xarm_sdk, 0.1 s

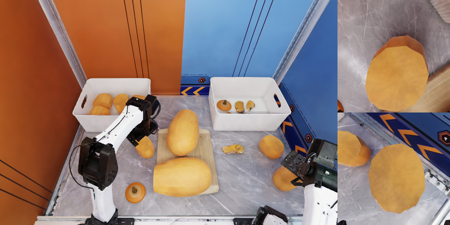R 156 -435 209, 39 -45 -80, -76 -65 -1, 93. L 345 187 138, 11 13 -99, 74 -67 -1, 93. Camera -129 57 873, 65 1 -76, 0 -100 -1
right.set_servo_cartesian([155.6, -435.0, 209.4, -179.3, -36.8, -50.1])
right.set_gripper_position(850)
left.set_servo_cartesian([345.0, 187.3, 137.6, -179.4, -9.8, 47.7])
left.set_gripper_position(848)

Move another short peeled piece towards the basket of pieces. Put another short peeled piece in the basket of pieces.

right.set_servo_cartesian([154.6, -434.0, 203.3, -179.8, -34.9, -50.3])
left.set_servo_cartesian([345.0, 187.3, 137.6, -179.5, -9.8, 47.7])
left.set_gripper_position(850)
